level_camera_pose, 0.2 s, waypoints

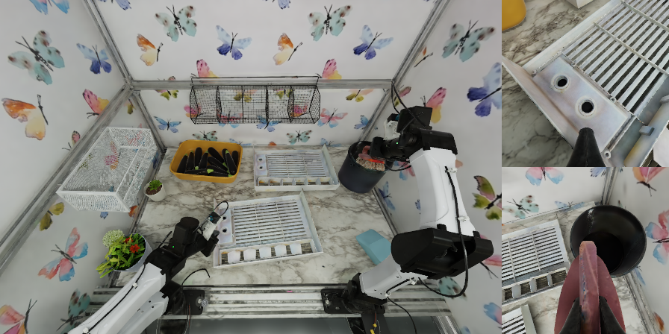R 456 493 476, 18 77 61, 96 -1 -28, 17. L -135 731 266, 46 69 56, 78 0 -63, 0. Camera 802, 0 77 63, 100 0 0
R614623369518577561596499472017 L466683316546569556578500437000

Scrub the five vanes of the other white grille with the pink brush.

R606620362518574565596499473000 L466684316544571554578500437000
